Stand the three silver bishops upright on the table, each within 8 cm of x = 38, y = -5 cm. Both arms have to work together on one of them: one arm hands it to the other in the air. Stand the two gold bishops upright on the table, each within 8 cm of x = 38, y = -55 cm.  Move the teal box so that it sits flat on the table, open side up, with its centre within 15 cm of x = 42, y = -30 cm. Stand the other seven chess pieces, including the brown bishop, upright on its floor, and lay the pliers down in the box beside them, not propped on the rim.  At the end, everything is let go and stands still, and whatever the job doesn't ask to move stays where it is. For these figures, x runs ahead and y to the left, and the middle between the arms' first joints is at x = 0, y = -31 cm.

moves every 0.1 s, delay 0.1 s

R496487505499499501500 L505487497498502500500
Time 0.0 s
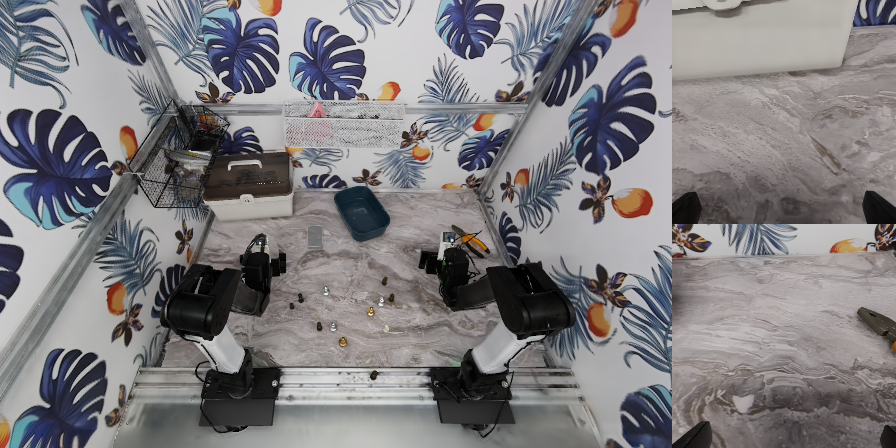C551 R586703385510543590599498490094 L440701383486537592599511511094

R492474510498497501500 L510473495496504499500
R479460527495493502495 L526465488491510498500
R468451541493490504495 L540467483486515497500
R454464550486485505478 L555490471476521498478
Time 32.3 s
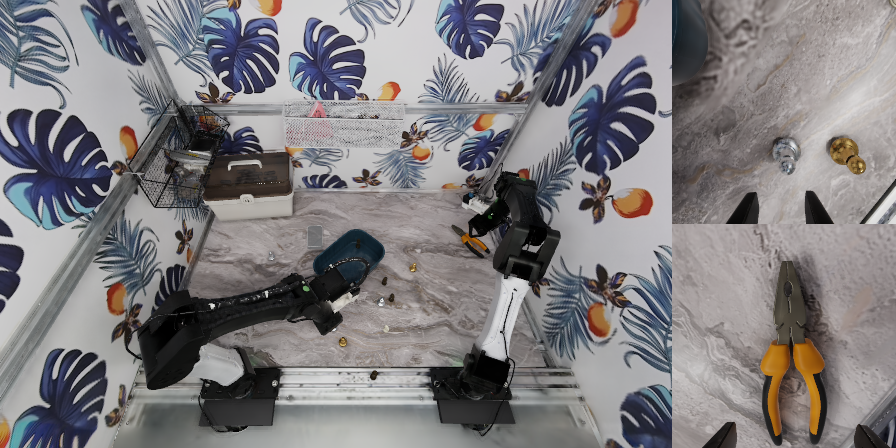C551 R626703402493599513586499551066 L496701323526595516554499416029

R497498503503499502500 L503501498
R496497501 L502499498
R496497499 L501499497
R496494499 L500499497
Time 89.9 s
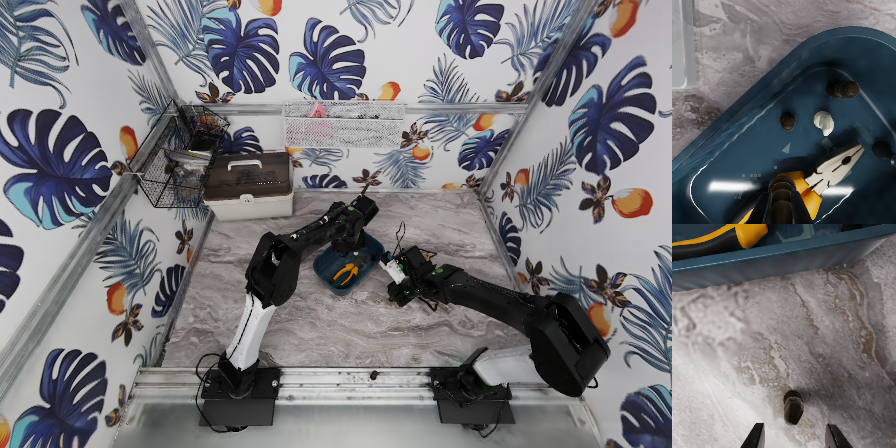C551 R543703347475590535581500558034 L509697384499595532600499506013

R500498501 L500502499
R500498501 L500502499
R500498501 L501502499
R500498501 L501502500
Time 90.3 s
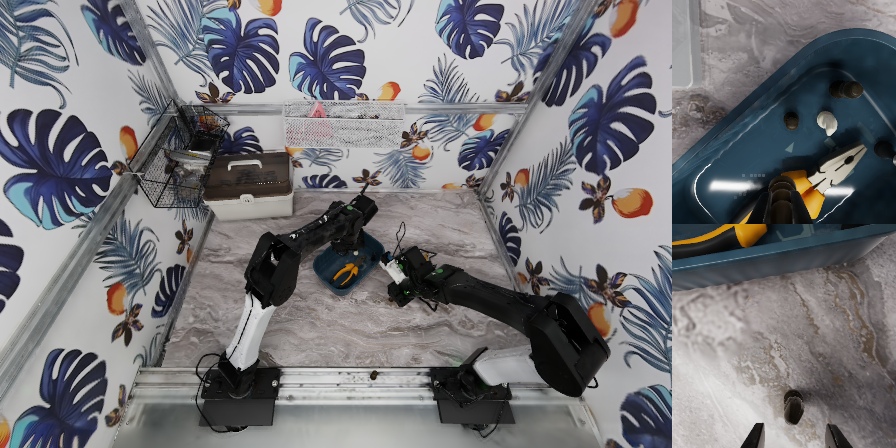C551 R543703347475590535581500558034 L509697383498595532600500506013

R500498501 L501502500
R500498501 L501501500
R500498501
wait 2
R500504500 L501509501
R500510500 L502517501
R500519500 L502529502
R500527499 L501541501
R499530500 L501545501
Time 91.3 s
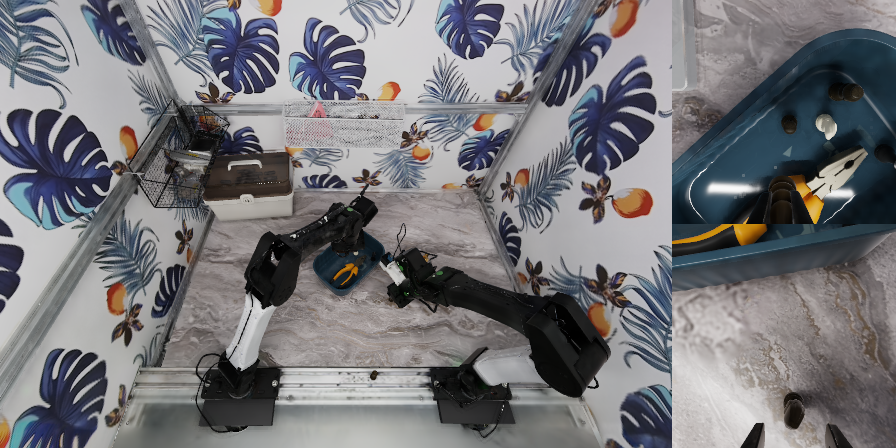C551 R543705347474590536581500558034 L509700383499595532600499506013

R499531501 L501546502
R498522502 L502538502
R498516503 L502529502
R498510503 L501520502
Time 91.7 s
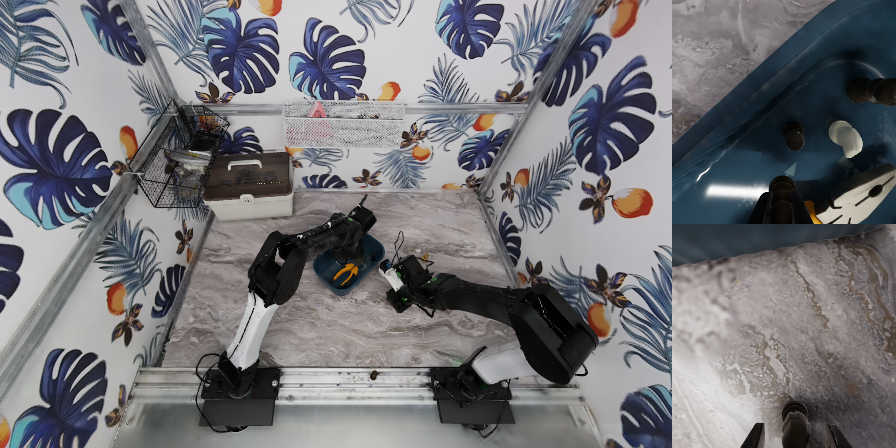C551 R543713347475590535581500558034 L509710383498595532600500506013

R499508501 L500516501
R501509499 L499515499
R502509498 L498516498
R502510497 L497516497
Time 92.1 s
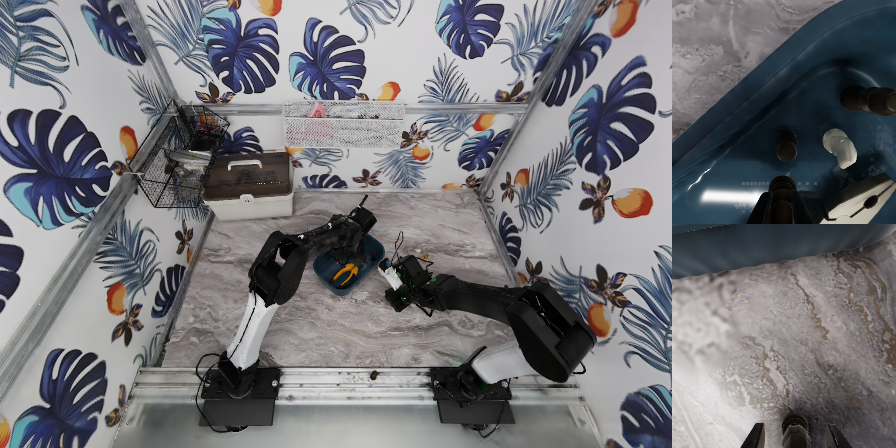C551 R542713348473589537581500558034 L510711384500594533600498506013

R502510497 L497515497
R503509497 L498510498
R502505498 L500503500
R500501500500500500466 L500501500500500500516
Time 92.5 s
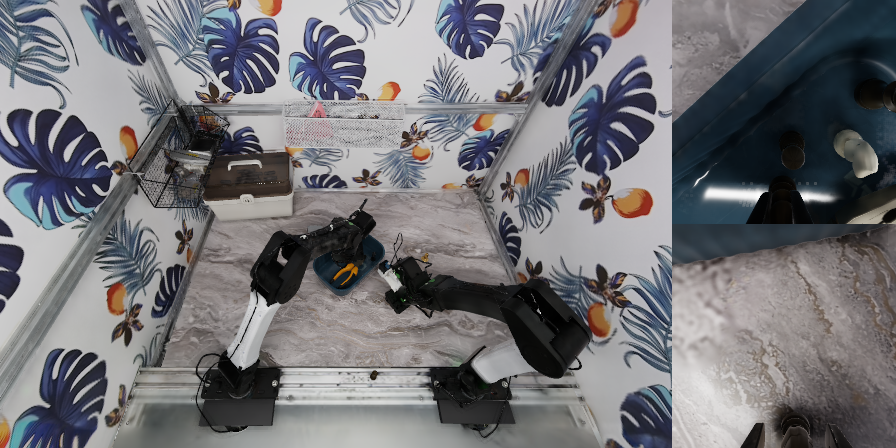C551 R543716347475590535581500558034 L509714384499595532600500506013

R500500500501500500466 L499501500500500500516
R500500500501500500485 L499501500500500500514
R500500500500500500487
R500500499500500500487
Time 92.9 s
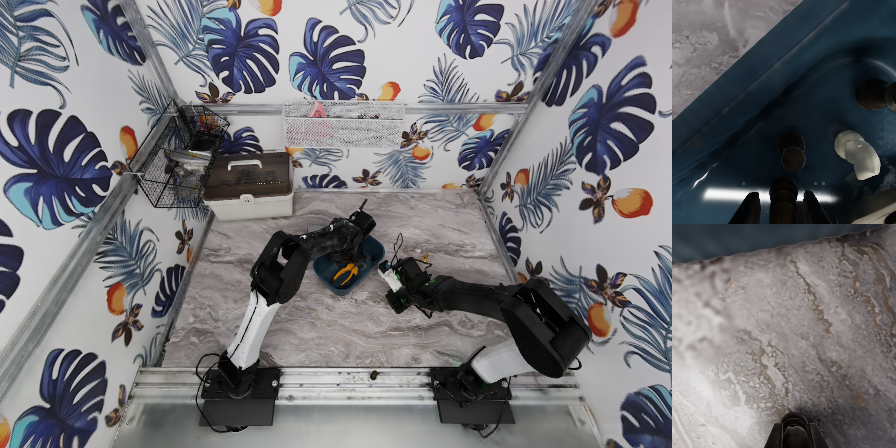C551 R543716347475590536581500558014 L509714384498595532600500506027

R500500499500500500487
R500490499 L500487500
R500479499 L500474500
R500466499 L500462499
R498453502 L502451501
R493445505 L495441498
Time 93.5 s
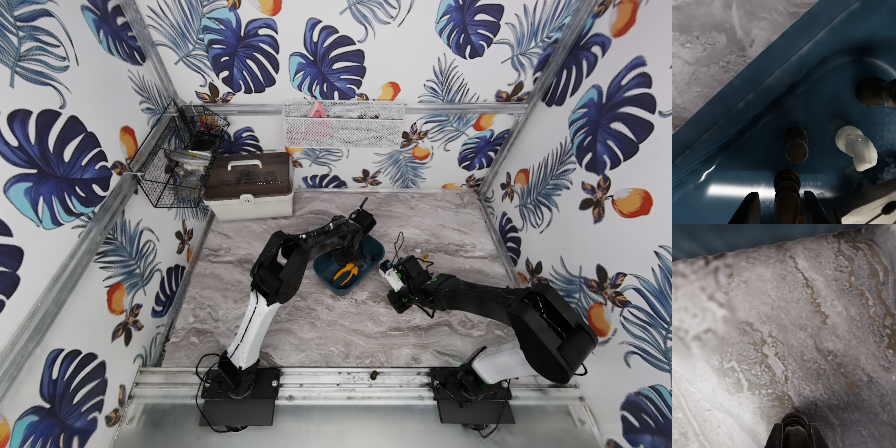C551 R543709347475590535582500558014 L509710384497595530600501506027

R490444504500498500490 L487434495
R479448506498495499490 L467428487504501499500
R470451509498493499490 L451424483506502498500
R459462514498490498490 L433430475507502499516
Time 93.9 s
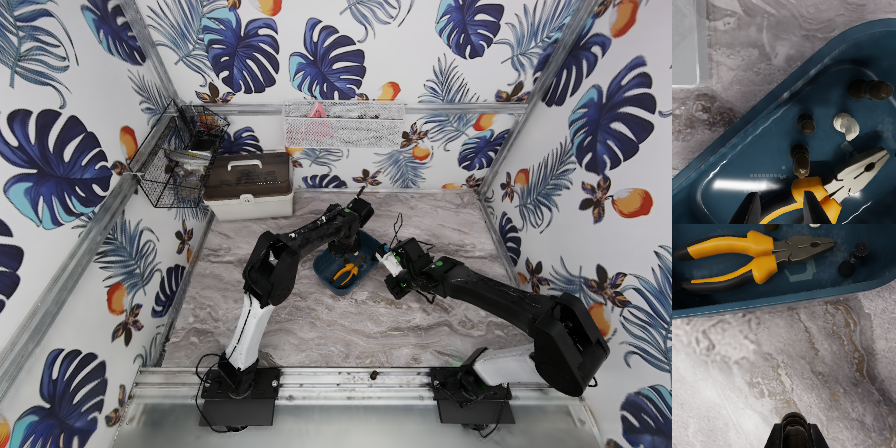C551 R536691352472588538579500561014 L502695382498595532600500506027

R454475515496489497490 L424439473508503499516
R451488517496488497490 L422457472508504500522
R449493519497487498490 L424468473509506500514
R447494520499486499490 L428479475509507499512
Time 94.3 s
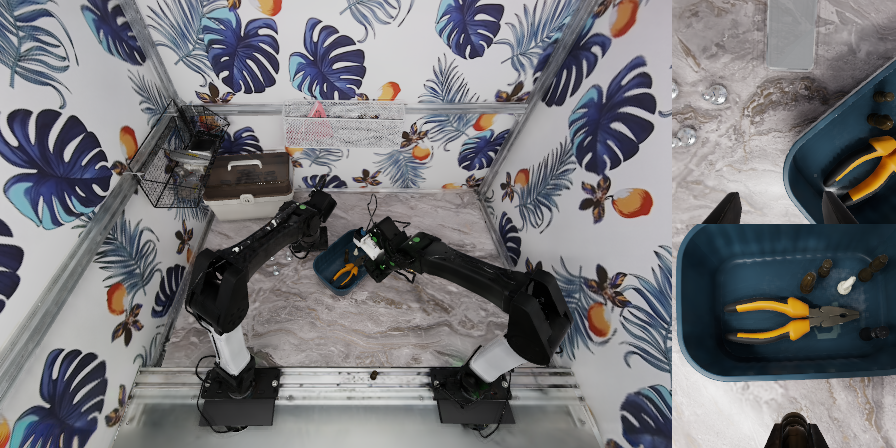C551 R522686358471590533573499568014 L477682373496593536600501508052

R444493520499486500490 L430484477510508498505
R443492520499486501490 L432487479511508498500
R443492520499485501490 L433487480512509498500
R448500517499486501490 L440487483512510499500
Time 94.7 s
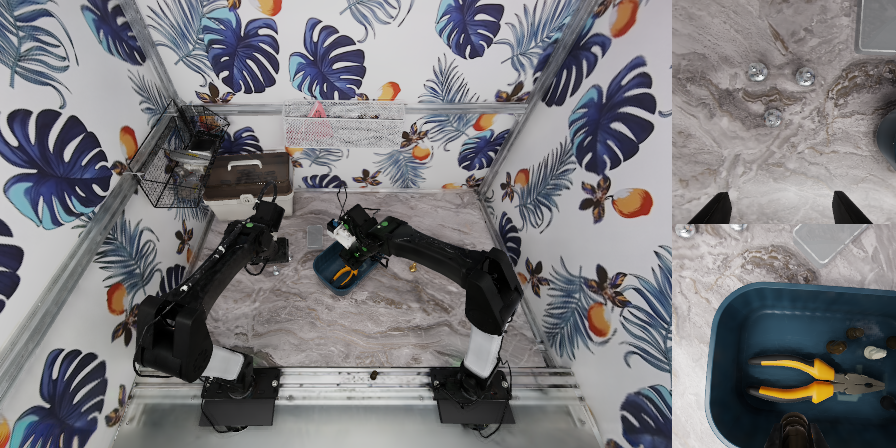C551 R502685368467590529563498577014 L446681362496591541600501509060

R453508514498487500490 L446488486511511499500
R467520507497489499490 L466496492510512500500
R476526503497491499490 L482506497508513499500
R488525499498494500490 L498512502507512499500
